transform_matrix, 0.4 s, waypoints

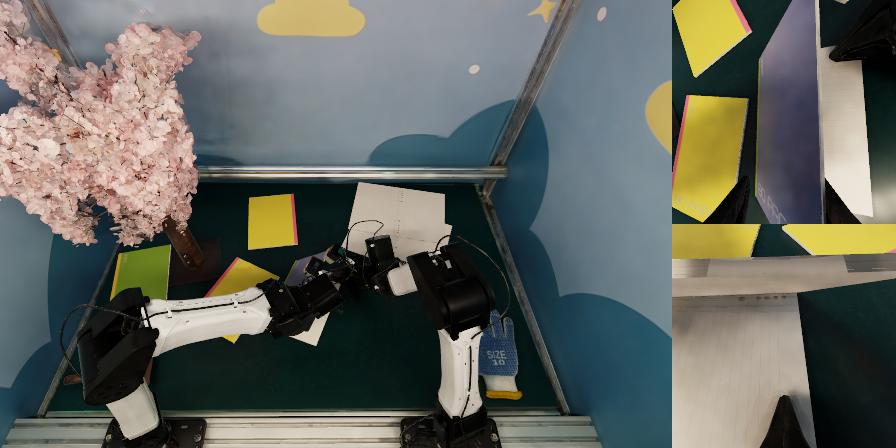R 388 -63 15, 32 75 -57, 92 -40 -1, 0. L 273 29 103, 62 8 -78, -32 -89 -34, 49. Camera -130 -63 885, 63 -1 -78, 0 -100 1
right matrix: 0.238 0.917 0.320 0.388 0.522 -0.398 0.754 -0.063 0.819 -0.012 -0.573 0.015; gripper: 0.000
left matrix: 0.722 -0.316 0.615 0.273 -0.457 -0.886 0.082 0.029 0.519 -0.340 -0.784 0.103; gripper: 0.049

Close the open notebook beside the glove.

right matrix: 0.220 0.920 0.324 0.389 0.510 -0.391 0.766 -0.059 0.832 -0.003 -0.555 0.025
left matrix: 0.732 -0.282 0.621 0.266 -0.434 -0.895 0.105 0.007 0.526 -0.346 -0.777 0.045
